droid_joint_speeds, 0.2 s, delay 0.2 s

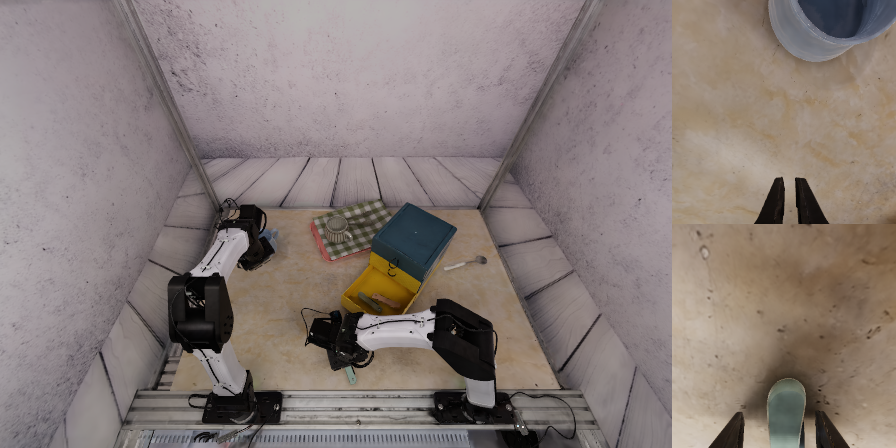R joints 72 112 71 -45 4 54, 126 34 19, 9 4 -99, 30 -96 -1, 47. L joints -1 102 82 -56 0 -37, 389 303 127, 25 0 -97, 58 -80 15, 6. Camera -129 57 903, 66 0 -75, 0 -100 0

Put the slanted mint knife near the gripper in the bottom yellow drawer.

[-0.01, 0.01, -0.02, 0.00, 0.02, -0.02, 0.97, 0.00, 0.00, 0.00, 0.00, 0.00, 0.00, 0.93]
